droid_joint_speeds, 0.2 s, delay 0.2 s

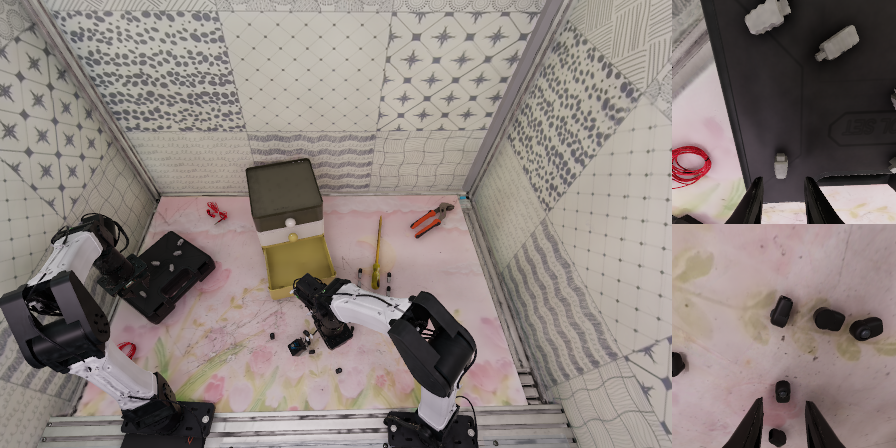R joints 51 104 64 -49 1 -74, 201 -65 32, 2 1 -100, 83 55 2, 31. L joints 29 101 76 -64 0 -28, 282 458 97, 1 0 -100, 84 -55 1, 31. Camera -91 -79 908, 61 2 -79, 4 -100 1

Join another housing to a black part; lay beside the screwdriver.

[0.00, 0.04, -0.03, 0.06, 0.00, 0.00, 0.66, -0.01, 0.02, -0.05, 0.07, 0.00, 0.00, 0.65]
